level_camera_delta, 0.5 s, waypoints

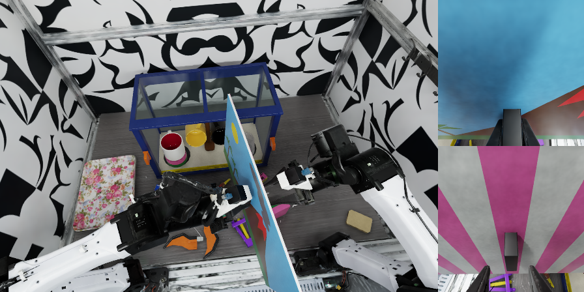R 108 554 227, -90 40 -19, -28 -17 95, 40. L 43 568 214, 86 39 32, 27 18 -95, 14. Camera 889, -2 83 56, 100 3 0

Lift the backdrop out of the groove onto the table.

R471510496501501497501 L500500500500500500486
